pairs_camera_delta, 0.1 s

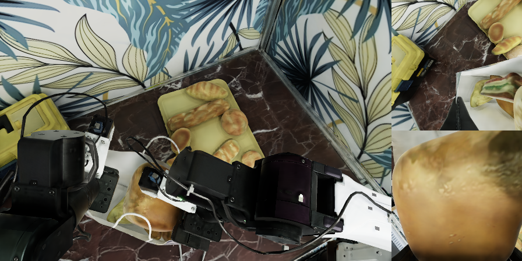R -19 140 465, -47 31 83, 26 -84 47, 84. L -190 74 477, -12 -15 98, 93 32 16, 2. Camera 774, -1 -46 -89

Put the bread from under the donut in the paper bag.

R: rotation rx=+0.0 ry=-0.1 rz=+0.0 grip=+11 | L: position x=+0 y=+0 z=+0 rotation rx=-0.1 ry=+0.0 rz=+0.0 grip=-2
